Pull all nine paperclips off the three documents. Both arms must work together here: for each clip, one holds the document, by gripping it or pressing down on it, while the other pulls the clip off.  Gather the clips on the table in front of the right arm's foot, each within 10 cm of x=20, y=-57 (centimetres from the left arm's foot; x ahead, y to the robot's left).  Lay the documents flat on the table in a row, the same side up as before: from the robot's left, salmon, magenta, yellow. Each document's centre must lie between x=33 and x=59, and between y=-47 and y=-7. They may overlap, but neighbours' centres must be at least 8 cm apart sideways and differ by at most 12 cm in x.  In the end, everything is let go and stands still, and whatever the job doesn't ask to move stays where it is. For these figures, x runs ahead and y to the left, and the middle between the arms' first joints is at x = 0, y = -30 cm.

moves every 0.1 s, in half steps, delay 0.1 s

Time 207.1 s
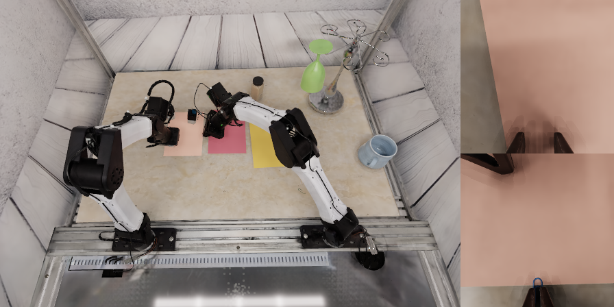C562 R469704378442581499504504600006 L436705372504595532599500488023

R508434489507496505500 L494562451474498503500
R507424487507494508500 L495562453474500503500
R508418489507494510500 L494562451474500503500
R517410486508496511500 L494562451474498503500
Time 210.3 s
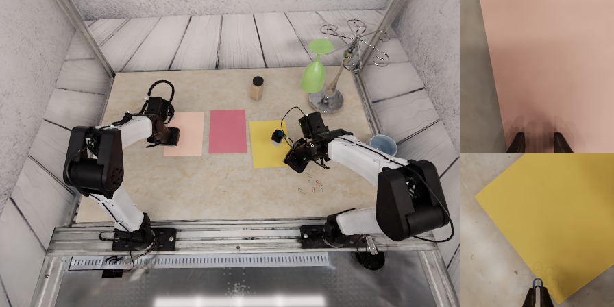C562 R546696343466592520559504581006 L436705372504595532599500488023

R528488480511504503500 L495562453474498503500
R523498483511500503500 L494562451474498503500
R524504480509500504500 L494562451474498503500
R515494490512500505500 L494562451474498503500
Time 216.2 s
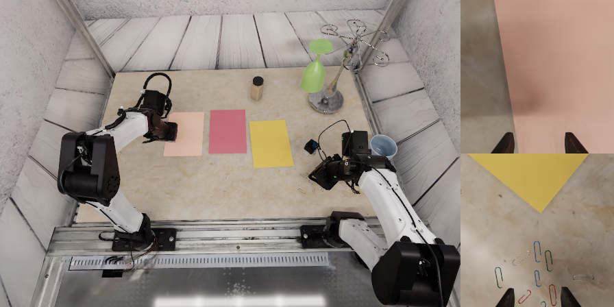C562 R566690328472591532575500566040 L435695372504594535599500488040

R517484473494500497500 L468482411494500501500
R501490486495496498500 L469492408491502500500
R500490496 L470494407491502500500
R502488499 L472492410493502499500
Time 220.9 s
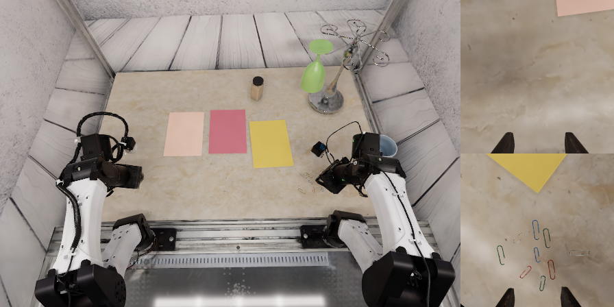C562 R570687324474592530576501565040 L417681324504594535599500488040

hold
hold
hold
hold
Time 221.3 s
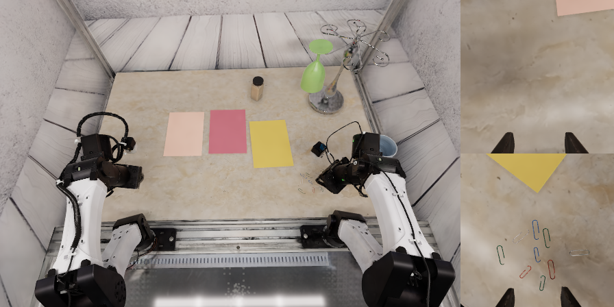C562 R570687324474592530576500565040 L417681324504594535599500488040

hold
hold
hold
hold
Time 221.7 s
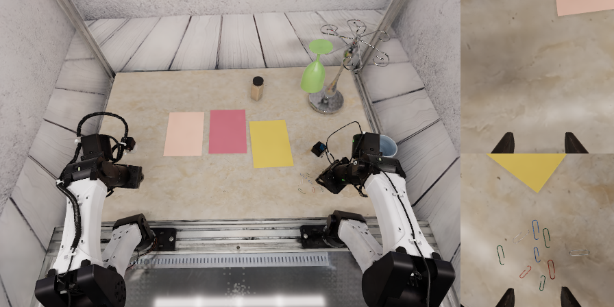C562 R570687324474592530576500565040 L417681324504594535599500489040

done
